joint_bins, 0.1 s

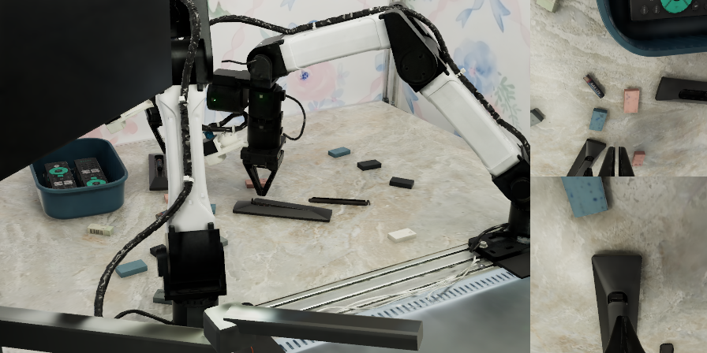R joints 48 134 117 -71 0 -3, 313 35 45, 2 2 -100, 77 -64 0, 0. L joints -17 117 108 -75 0 -95, 398 184 126, 8 -3 -100, 97 -20 9, 0. Camera -829 658 639, 80 -44 -40, -48 -88 1

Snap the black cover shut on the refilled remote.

128 131 127 129 128 128 0 128 128 128 128 128 128 0
